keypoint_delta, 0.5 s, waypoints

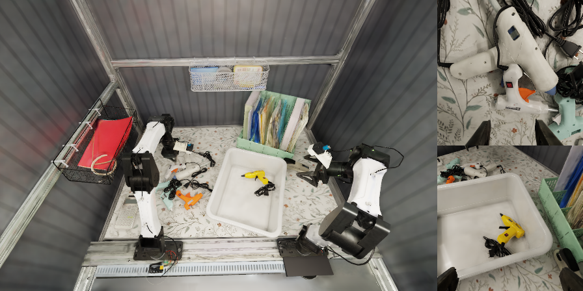R 329 608 396, -70 53 48, 56 0 83, 93. L -243 747 557, 11 99 0, -9 1 -100, 46. Camera 875, -2 77 64, 100 2 0

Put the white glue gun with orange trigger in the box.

R500500500500500500500500500 L500518504500501509498499500
